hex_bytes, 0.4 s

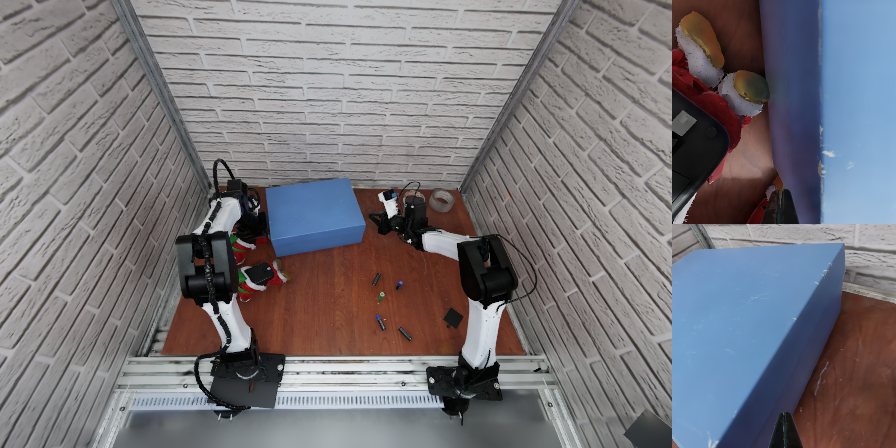R 165 769 629, -70 40 59, 71 26 66, 0. L -216 777 545, 28 93 25, 93 -32 16, 0. Camera 886, 3 79 61, 100 -4 0

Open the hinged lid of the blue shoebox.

7DA8018187FF7F8801FFF8018027FC8067ED804FFF
